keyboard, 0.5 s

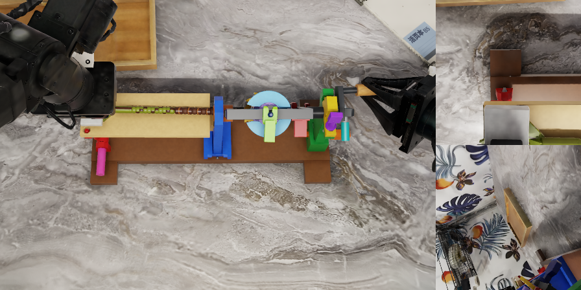R 234 710 365, -72 33 61, 0 88 -48, 16. L -157 697 337, 4 96 28, 100 -4 -1, 21. Camera 834, 2 93 36, 100 -3 0

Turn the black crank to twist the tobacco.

R> a1 f10 s4 x2 L> x21
